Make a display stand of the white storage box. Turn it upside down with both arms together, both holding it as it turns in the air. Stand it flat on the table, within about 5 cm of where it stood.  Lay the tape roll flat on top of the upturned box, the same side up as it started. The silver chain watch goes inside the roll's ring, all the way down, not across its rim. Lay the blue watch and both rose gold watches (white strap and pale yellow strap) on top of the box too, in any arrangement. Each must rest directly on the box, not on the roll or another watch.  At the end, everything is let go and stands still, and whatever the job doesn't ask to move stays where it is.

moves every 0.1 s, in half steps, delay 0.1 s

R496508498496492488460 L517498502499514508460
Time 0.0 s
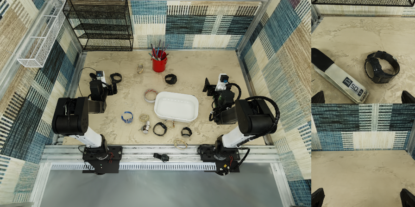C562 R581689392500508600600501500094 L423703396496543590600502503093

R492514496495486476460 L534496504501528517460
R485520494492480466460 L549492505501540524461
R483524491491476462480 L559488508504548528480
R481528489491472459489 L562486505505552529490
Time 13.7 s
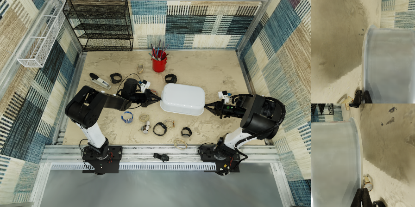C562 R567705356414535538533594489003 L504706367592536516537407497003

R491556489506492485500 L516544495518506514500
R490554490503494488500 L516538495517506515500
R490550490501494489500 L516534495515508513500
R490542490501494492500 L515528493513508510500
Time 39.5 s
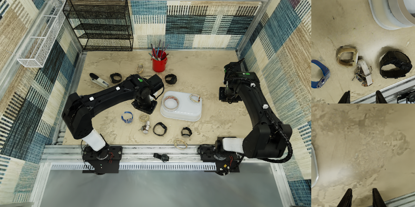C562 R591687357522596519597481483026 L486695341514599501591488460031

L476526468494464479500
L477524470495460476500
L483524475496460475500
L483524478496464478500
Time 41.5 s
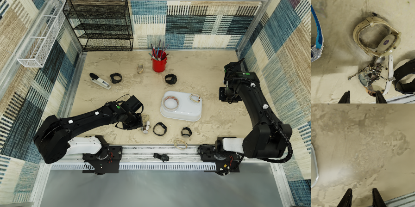C562 R591687357522596519597481483026 L475712330534594507593465513031

L501494502
L501494502
hold
hold
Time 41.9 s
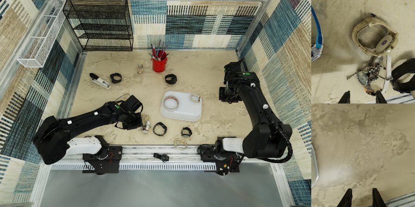C562 R591687357522596519597481483026 L475711330536593508592464513031

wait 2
L506510495
L511522491
L518530494
L518536497
L514526502
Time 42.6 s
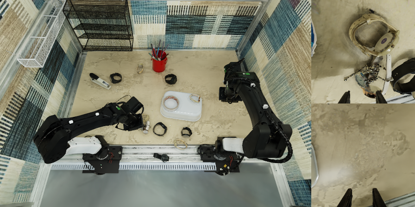C562 R591687357522596518597481483026 L477714329536593507592463513031

L511524504
L505522504
L503526500
L499526498
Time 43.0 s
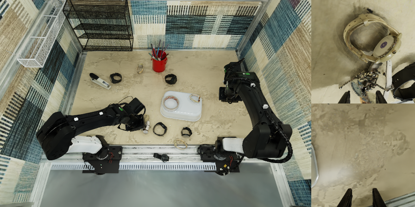C562 R591687357522596518597481483026 L479717330537593507592462514031

L499526498
L497522500
L497522500
L497518500
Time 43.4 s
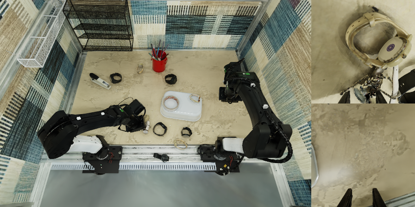C562 R591687357522596518597481483026 L479719330537593507592462514031

L497516500
L496514498
L496512498
L496512498
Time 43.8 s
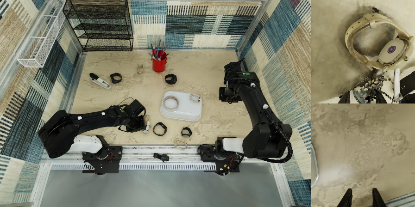C562 R591687357522596519597481483026 L479720330538592508591462514031

L496512498
L495510496
L495510496
L495510496
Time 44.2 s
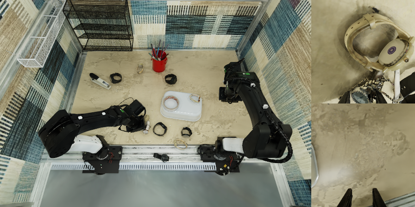C562 R591687357522596519597481483026 L479720330537592508591462514031

L495510496
L495510496
L493510498500502503469
L495512496500502503469
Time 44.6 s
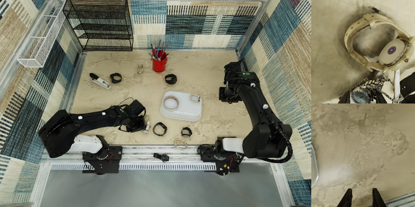C562 R591687357522596519597481483026 L479720330538592508591461514024

L492514496499502506477
L492516496499502506478
L492516496499500506478
L492516496
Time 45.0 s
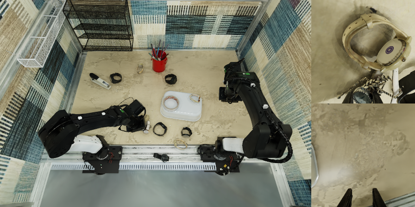C562 R591687357522596519597481483026 L479720330538592508591461514023

L489502496
L488490497
L488490497
L489492496
L489492496
L488494497499502506484
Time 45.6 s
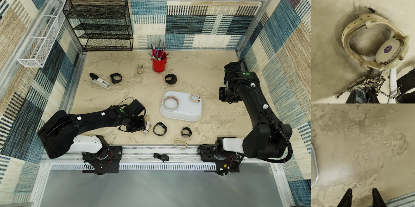C562 R591687357522596519597481483026 L480718330539592509591460513011

L484502492498502507490
L484502492496502508491
L485502491498502507491
L488502494498502507491
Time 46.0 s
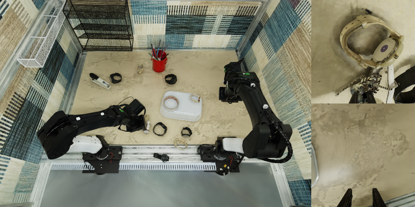C562 R591687357522596519597481483026 L479718330538592508591461513011

L491502495
L495502496
hold
hold
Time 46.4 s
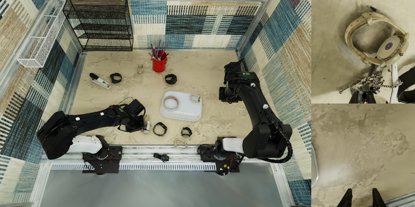C562 R591687357522596519597481483026 L478718329537593507592462513010

hold
hold
L493476500
L484452499
L490406500504504499491
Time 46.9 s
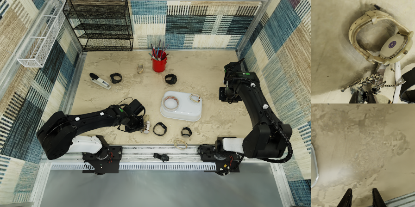C562 R591687357522596519597481483026 L476717328533594505593466513010

L505366509509508495491
L513344510513516497491
L508346504514522502491
L508360501513526507491
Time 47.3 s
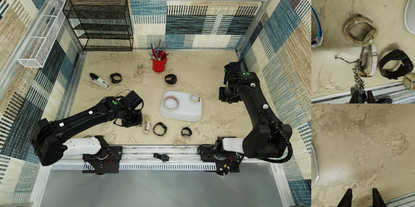C562 R591687357522596519597481483026 L477694330534593510594465506010

L515366506513526510491
L540386530513528510491
L563404550515528509491
L580422562515528506491
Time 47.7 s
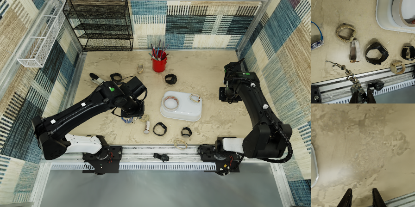C562 R591687357522596519597481483026 L482674335530595512595471491010

L590426567518528504491
L587436564520526500491
L580448562520524497491
L571462556518522497491
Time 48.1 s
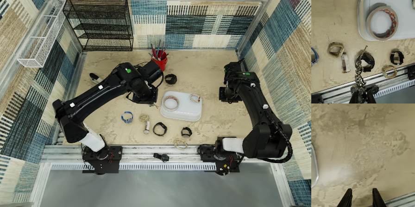C562 R591687357522596519597481483026 L496664346527595515594477476010

L575472558516522495491
L576480560515522493491
L573484555515520493491
L559486543512516493491
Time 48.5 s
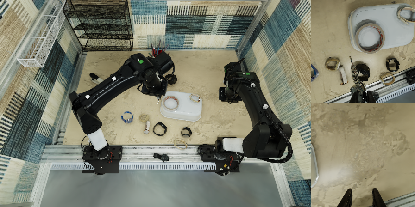C562 R591687357522596519597481483026 L505663353526595516592480466010

L551486537513512490491
L546488533513512490491
L546488533511510489491
L547488535511508489491
